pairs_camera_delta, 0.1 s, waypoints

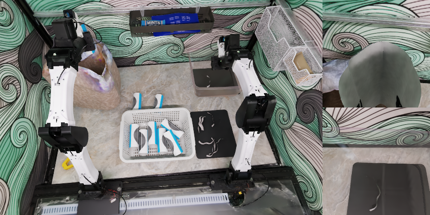R 295 -229 950, -4 -13 99, 100 -8 3, 52. L -321 -292 758, -10 -57 82, 99 -16 1, 40. Camera 919, -2 -49 -87

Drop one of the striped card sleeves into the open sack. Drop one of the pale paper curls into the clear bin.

R: position x=-1 y=+0 z=+12 rotation rx=-0.3 ry=+0.8 rz=+0.7 grip=-1 | L: position x=-27 y=-4 z=+18 rotation rx=+2.7 ry=-2.1 rz=+3.3 grip=-1
